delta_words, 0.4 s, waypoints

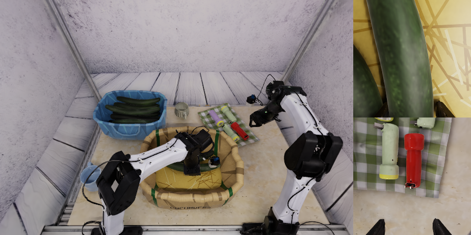R 394 627 517, -12 97 22, 89 1 45, 48. L 72 708 312, 18 98 7, 0 7 -100, 44. Camera 803, 0 75 66, 100 1 0

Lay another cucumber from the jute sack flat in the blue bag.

R right 0 close 1 L right 1 tipaway 0 close 6
